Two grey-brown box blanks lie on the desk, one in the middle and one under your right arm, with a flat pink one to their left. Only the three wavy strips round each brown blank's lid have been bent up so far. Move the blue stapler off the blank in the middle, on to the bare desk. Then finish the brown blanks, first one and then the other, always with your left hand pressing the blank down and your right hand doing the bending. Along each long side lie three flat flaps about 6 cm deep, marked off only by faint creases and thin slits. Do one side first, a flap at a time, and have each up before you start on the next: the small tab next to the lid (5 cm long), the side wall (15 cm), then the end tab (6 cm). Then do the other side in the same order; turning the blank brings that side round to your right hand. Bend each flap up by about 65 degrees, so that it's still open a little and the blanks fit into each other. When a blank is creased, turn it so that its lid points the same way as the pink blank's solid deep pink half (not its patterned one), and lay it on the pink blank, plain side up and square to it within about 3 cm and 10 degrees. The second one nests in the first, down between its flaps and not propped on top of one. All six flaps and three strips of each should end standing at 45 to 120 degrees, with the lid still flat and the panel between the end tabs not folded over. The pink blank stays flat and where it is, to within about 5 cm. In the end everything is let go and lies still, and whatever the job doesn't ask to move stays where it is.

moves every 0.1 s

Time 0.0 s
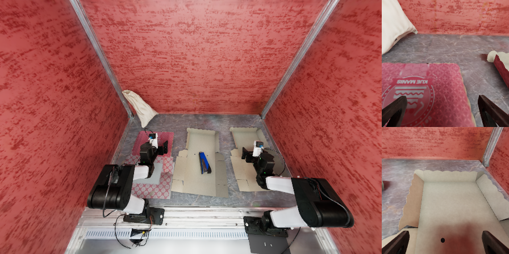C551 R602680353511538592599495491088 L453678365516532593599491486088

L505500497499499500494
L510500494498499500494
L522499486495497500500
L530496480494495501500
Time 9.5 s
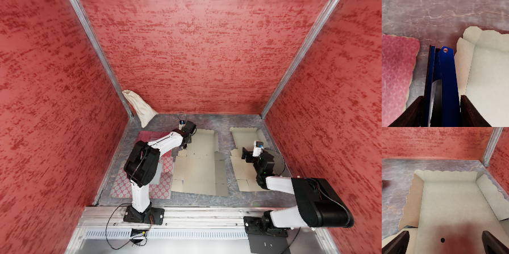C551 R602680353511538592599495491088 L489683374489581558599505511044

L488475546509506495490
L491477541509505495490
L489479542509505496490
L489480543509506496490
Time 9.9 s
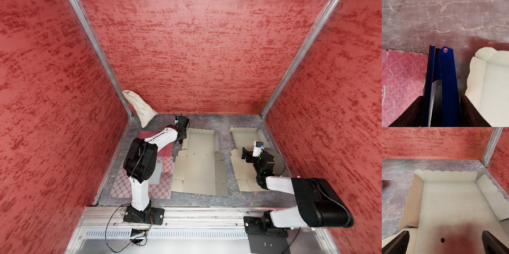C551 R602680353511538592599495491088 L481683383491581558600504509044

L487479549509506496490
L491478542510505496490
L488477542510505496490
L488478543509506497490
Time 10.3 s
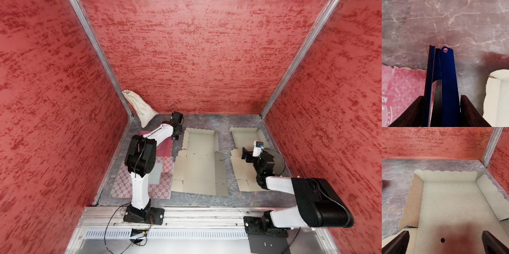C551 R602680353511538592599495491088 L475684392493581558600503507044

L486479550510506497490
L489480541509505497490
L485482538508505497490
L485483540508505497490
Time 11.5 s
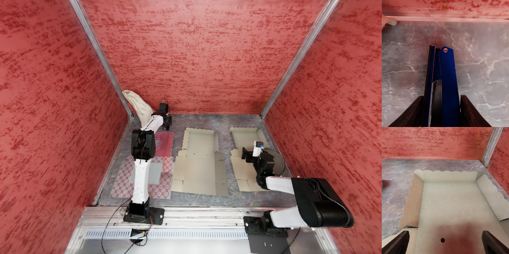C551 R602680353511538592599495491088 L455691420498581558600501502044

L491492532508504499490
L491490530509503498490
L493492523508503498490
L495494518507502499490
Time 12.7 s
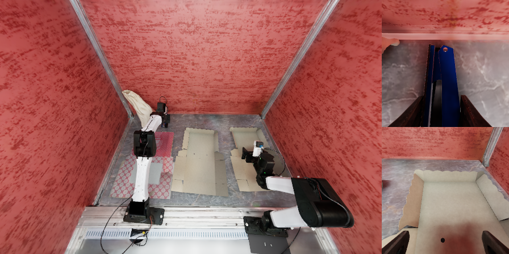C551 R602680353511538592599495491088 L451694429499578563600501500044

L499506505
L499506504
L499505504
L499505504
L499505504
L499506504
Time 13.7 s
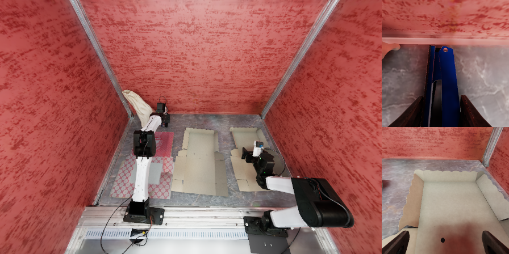C551 R602680353511538592599495491088 L451694430500575566600500500044

L500506499
L500506499
L500504499
L500502499
L500499498498501500531
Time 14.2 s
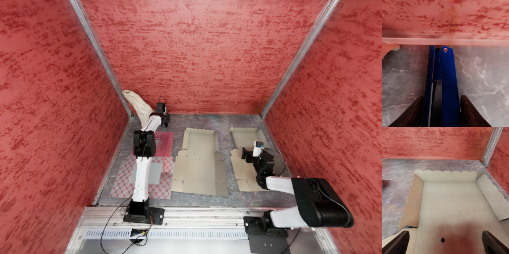C551 R602680353511538592599495491088 L451694430500575566600500500046

L500497498498501500531
R499500500500500500460 L500495498498501500527
R499500500499500501460 L500489500
R495499499496499503471 L502476500
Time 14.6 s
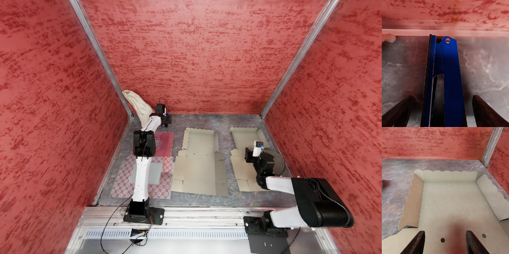C551 R602681353511539591599495491047 L450697429501578562600499499074

R490497497492498505491 L502467499
R483493497487497509495 L504455492
R476490496484495512500 L506442486503500501500
R474496493480495513500 L511435476503501501500
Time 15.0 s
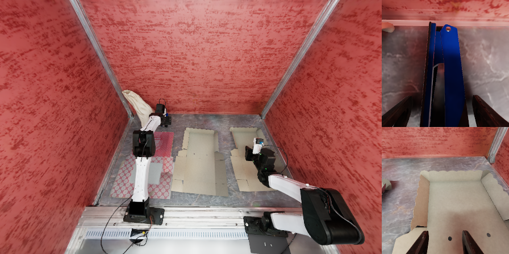C551 R598676354506546589600501493040 L450696425501581559600499499074

R473506488476495514500 L517429471504501501500
R477513486477496512500 L518435474504501501500
R479512485478496511500 L524448472502501501500
R480508485480496511500 L525461468499500501500
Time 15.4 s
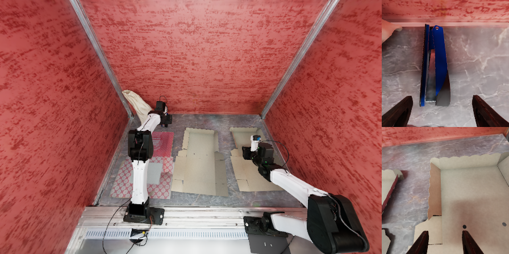C551 R592677352497563578599510496040 L455685416503582558600499497074

R478502487481496512500 L525470460496500501500
R482499490486497509500 L518470471
R481500489486497509500 L518467472499499501500
R481502488485496510500 L519466471499498501500
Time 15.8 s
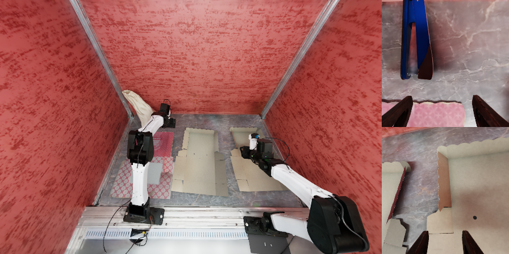C551 R587676350490571569598517497040 L462686405503586551600499495074

R478501489483496511500 L522469463497499502500
R482501491486497509500 L519469471
R481504489485496509500 L520470470498499501460
R480505487484496509500 L519472468498499501460
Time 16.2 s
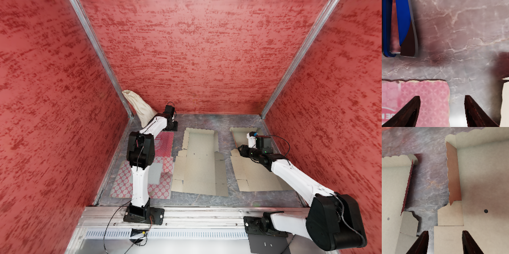C551 R583676348482578560597524497040 L469685396503589545600499494044

R478503488482496510500 L521475461496499501476
R481501490486497509500 L516474469498499501500
R481502489485497509500 L519474470498499501500
R480503487484496510500 L519475468497498502500
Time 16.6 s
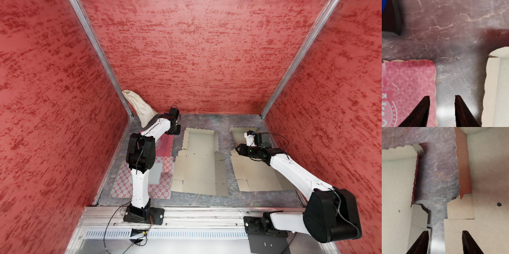C551 R579675347475583550595531497040 L475685386504592538600499493030

R477502488482496511500 L521478461495498502500
R481501488486496509500 L517477468497499502500
R480501487485496509500 L516478467497499501500
R479502485484496510500 L516479466497499501500
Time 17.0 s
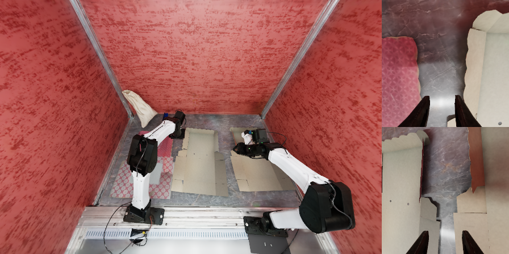C551 R574676346467586540593537496040 L482686376503595531600500492030

R477501487482496511500 L519480461495499501500
R481501487485497509500 L516479469497499501500
R482501486486497508500 L518480468497499501500
R483501486487497508500 L518482465496498501500
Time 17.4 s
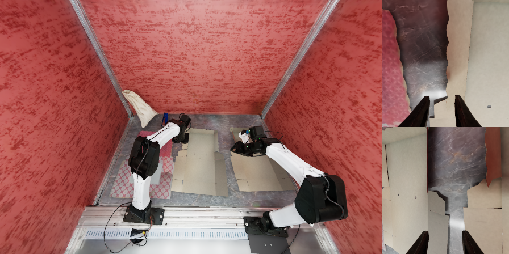C551 R570676345460587529590543493040 L488687367502597524600500491030

R482500488486497508500 L520483459495499501500
R485500490489498507500 L516481467496499501500
R488499490490498505500 L517482467496499500500
R490499489492498505500 L518483466496499500500
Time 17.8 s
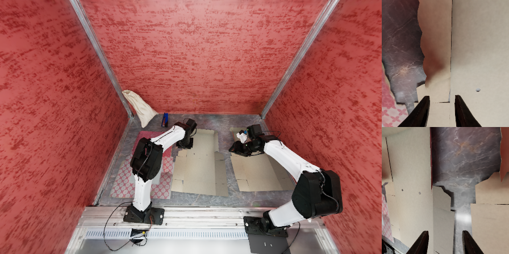C551 R567676344456587522588546492040 L495688357501598517599500490030

R490499491493498504500 L520485460494499500500
R491500492494499504500 L516484466496499500500
R492499493494499503500 L517486466495499500500
R493499494495499503500 L517488465495499500500
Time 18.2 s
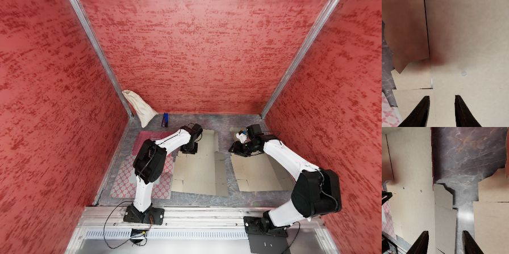C551 R566676343455587520588547491040 L502690348501599511599500489030

R494499494495499503500 L520490461494499500500
R494499494496499502500 L515490467495499500500
R495499494496499502500 L515495468495499500500
R495499495497499502500 L514501469496498501500
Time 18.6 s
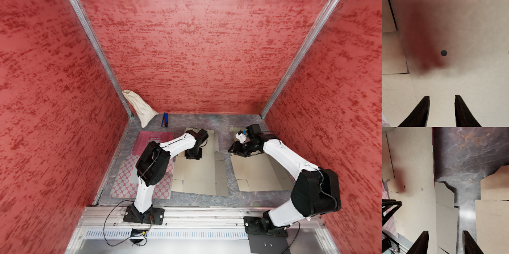C551 R565676342454587518587548490040 L508692339502600505599499488030

R497500497497499501500 L512503472496498501500
R498500498 L512507476
L510510483
L505509489
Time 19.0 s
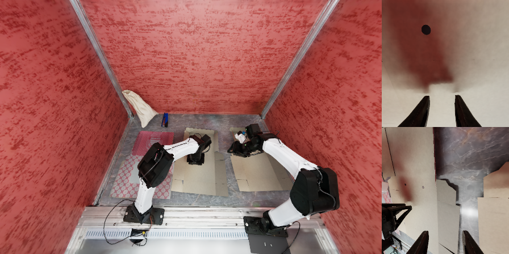C551 R565676341453587516587549490040 L511697332502600501599498488030

L503509493
L502507496
L500508496
L500509496
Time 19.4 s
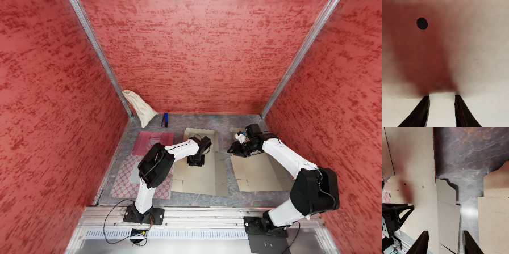C551 R565676341453587515587549490040 L511699331502600501599498489030

L500512495
L499514495
L499517494
L498519494
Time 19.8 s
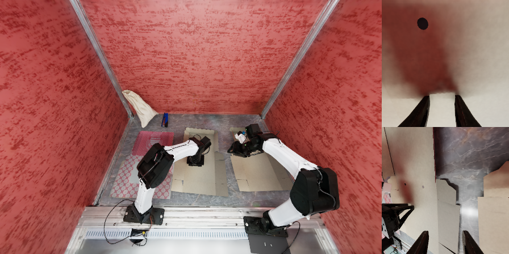C551 R565676341453587515587549490040 L511699331503600503599497489030

L498521494498500503500
L498522493498500503500
L498522494498500503500
L498522494498500504500
L497522494498500504500
L497522494498500504500
L498522494498500504500
L498522494498500504500
L498522494498500504500
L498522493498500504500
R499503504 L498522493498500504500
R498507507 L498522494498500504500
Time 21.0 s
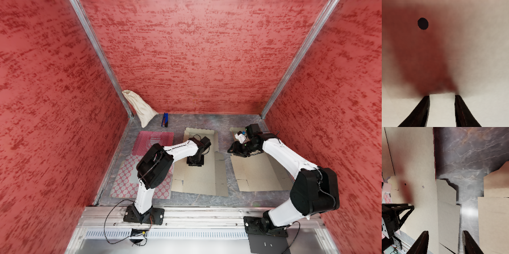C551 R565676342453587516587549490040 L511699331504600503599497489030

R495519514 L498522493498500504500
R492531519 L498522493498500504500
R491539520 L498522493498500504500
R492538518 L498522494498500504500
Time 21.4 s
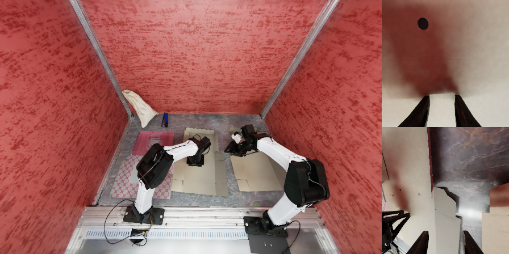C551 R562684346453587514587549490040 L511699331504600503599497489030

R495531514 L498522494498500504500
R496528508 L498522493498500504500
R498527503 L498522493498500504500
R498526500 L498522493498500504500
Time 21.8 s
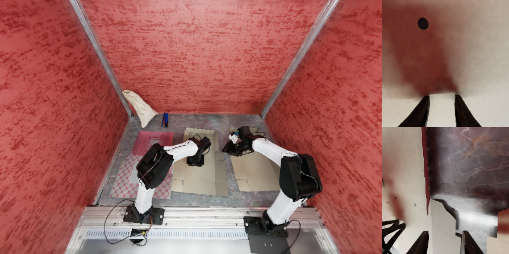C551 R560690350452586517586549491040 L511699331504600503599497489030

R499525499 L498522494498500504500
R499522497 L498522494498500504500
R499521496 L498522493498500504500
R500518495 L498522493498500504500
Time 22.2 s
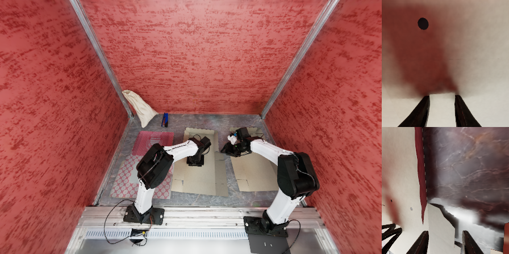C551 R559693350452586517586550492040 L511699331504600503599497489030

R500519496 L498522494498500504500
R500520495 L498522493498500504500
R501519494 L498522493498500504500
R501518493 L498522493498500504500
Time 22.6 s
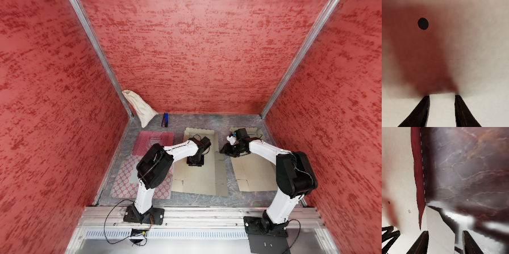C551 R558695351452586518586550492040 L511699331504600503599497489030

R502515494 L498522493498500503500
R502514494 L498522494498500504500
R503514494 L498522493498500504500
R503514493 L498522494498500504500
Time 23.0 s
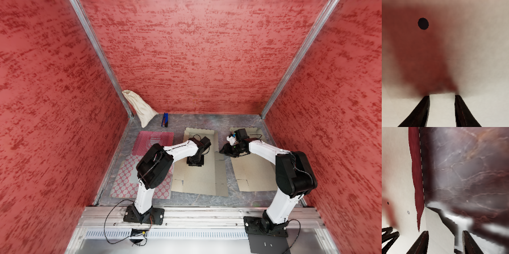C551 R558695351452586518586550492040 L511699331504600503599497490030

R503512494 L498522493498500504500
R502507496 L498522493497500504500
R501504498 L498522493497501504500
R501504498 L498522493498501504500
R501504498 L498522494498501504500
R500503497 L498522494498501504500
R499502497500499500500 L498522494498500504500
R495501496 L498522494498500504500
R491499495 L498522494498501504500
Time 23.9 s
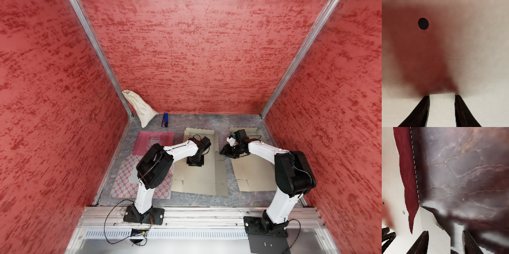C551 R558697350453587516587549490040 L511699331504600503599497490030

R486498494 L498522493497501504500
R481498494 L498522493497500504500
R479495494 L498522493498501504500
R482493496 L498522494498501504500
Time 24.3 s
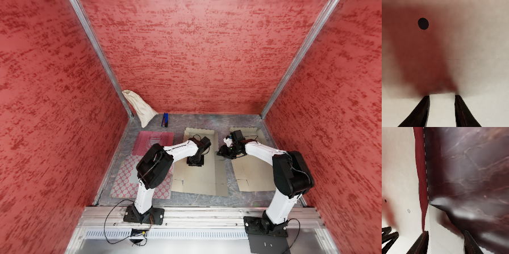C551 R553698348453587516587548491040 L511699331504600503599497490030

R487487500 L498522494498500504500
R484481500 L498522493497500504500
R479474500 L498522494498501504500
R475467500501498503500 L498522493498501504500
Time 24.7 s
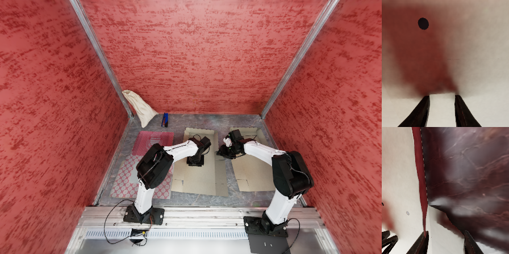C551 R553697348458589516589544488040 L511699331504600503599497490030

R470462501501497505500 L498522494498501504500
R465458501502497507500 L498522494497500504500
R466455501503496509500 L498522493497501504500
R468455501504496510500 L498522493498501504500
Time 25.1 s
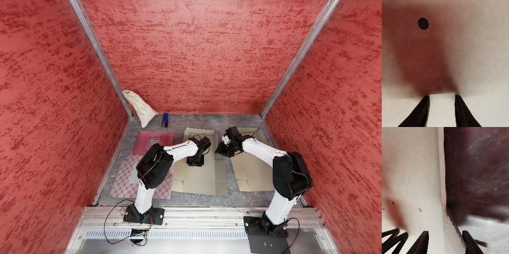C551 R548691349459590515590543488040 L511699331504600503599497490030

R482455496503496509500 L498522494498501504500
R503456492502499506500 L498522494498501504500
R518458482502500504500 L498522493497500504500
R527461476502500503500 L498522493497501504500
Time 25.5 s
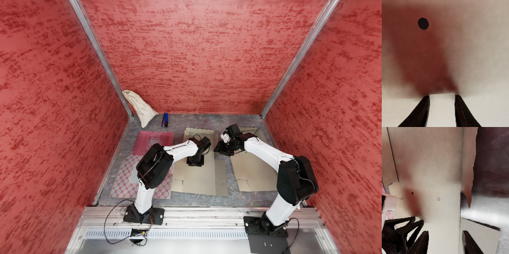C551 R545683346455588515588547490040 L511699331504600503599497490030

R524472477 L498522493498501504500
R523487470 L498522494498501504500
R521498465 L498522494498501504500
R521501465 L498522493498501504500
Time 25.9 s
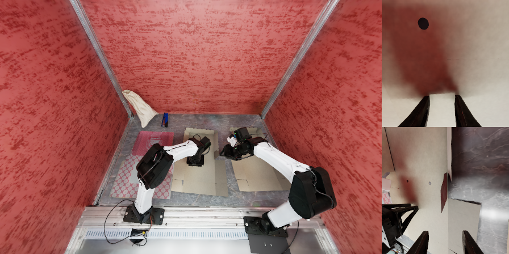C551 R553680338455588514587547489040 L511699331504600503599497490030

R519504470502498502500 L498522493498500504500
R516509475504498502500 L498522493497500504500
R512511478504498502500 L498522493497501504500
R508513486505498503500 L498522494498501504500
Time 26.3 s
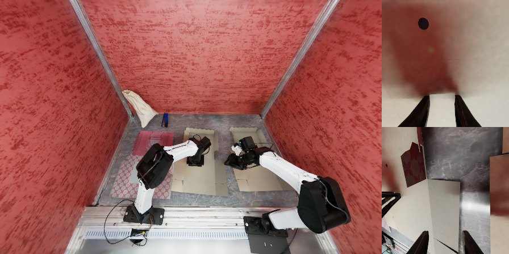C551 R560686326456589511588546487040 L511699331504600503599497490030

R504512495507498503500 L498522494498501504500
R502511499507498503500 L498522494498501504500
R499508503507498503500 L498522493497501504500
R497505507507498503500 L498522493497501504500
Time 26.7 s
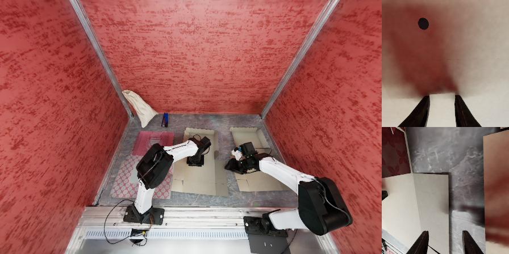C551 R561693323455589512588546488040 L511699331504600503599497490030

R496504507506498503500 L498522494498501504500
R495505505504498503500 L498522494498501504500
R495506503503499502500 L498522494498501504500
R495506503502499502500 L498522494498501504500
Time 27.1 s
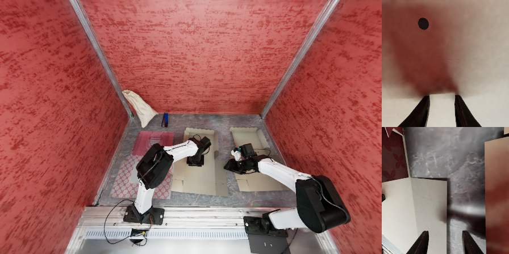C551 R561696324454588515588547489040 L511699331504600503599497490030

R496503502502499502500 L498522494498501504500
R496503502 L498522493497501504500
R495503501 L498522493497501504500
R495503501 L498522493497501504500
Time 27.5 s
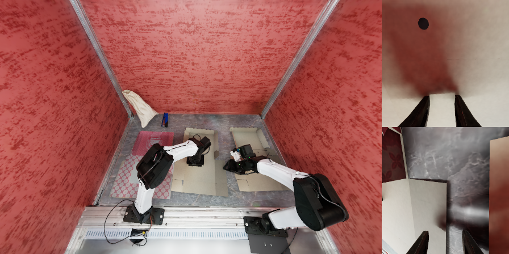C551 R560698324454587515587548490040 L511699331504600503599497490030

R496502501 L498522494498501504500
R496501501 L497522494498501504500
R496502501 L497522494498501504500
R496502501 L498522494498501504500
R496502500 L498522494498501504500
R496501500 L498522493498501504500
R496502500 L498522493497500504500
R496502500 L498522493497501504500
R496502500 L498522493498501504500
R495501500 L498522494498501504500
R493501500 L497522494498500504500
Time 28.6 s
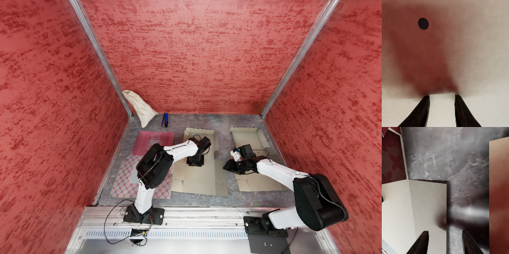C551 R560697324454587516587548489040 L511699331504600503599497490030

R489501500 L498522493497501504500
R485500499 L498522493497501504500
R479500499 L498522494498501504500
R480500498 L498522494498501504500
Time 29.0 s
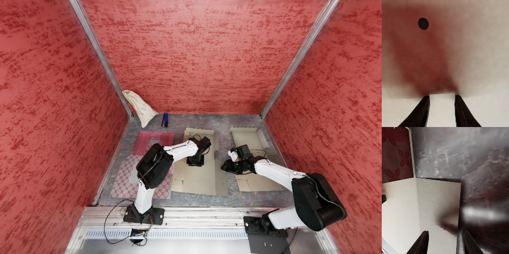C551 R555697324453587516587548492040 L511699331504600503599497490030

R483497499 L497522494498501504500
R484494500 L498522493498501504500
R483488500 L498522493497501504500
R480481500 L498522493497500504500
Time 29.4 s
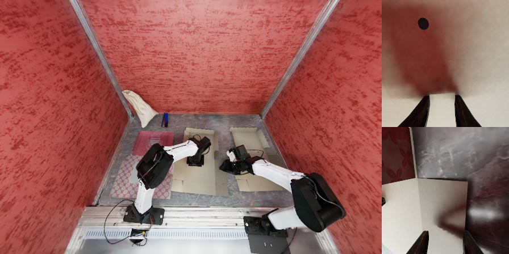C551 R554698324458589517589544489040 L511699331504600503599497490030

R476474500500498504500 L498522493498501504500
R472466500500497506500 L497522494498501504500
R466462500501496509500 L497522494498500504500
R460460501502496511500 L498522494498501504500
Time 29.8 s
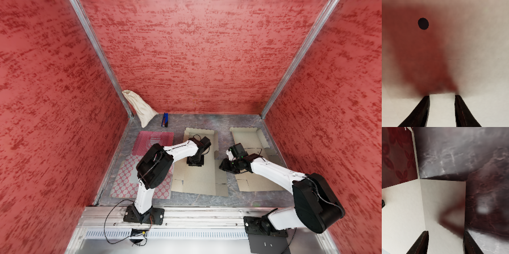C551 R553695324465592516592538486040 L511699331504600503599497490030

R458459501502495512500 L498522493497501504500
R457458501502494514500 L498522493497501504500
R462456500502494516500 L498522494498501504500
R468455498503493516500 L498522494498501504500
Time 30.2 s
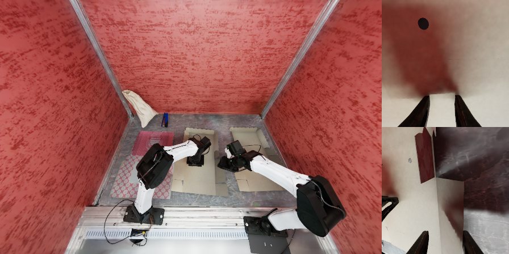C551 R548688324463591516591539487040 L511699331504600503599497490030

R480454491502494514500 L498522494498501504500
R500455485502497509500 L498522494498501504500
R510461473501498505540 L498522493497501504500
R513467464500498504540 L498522493497501504500
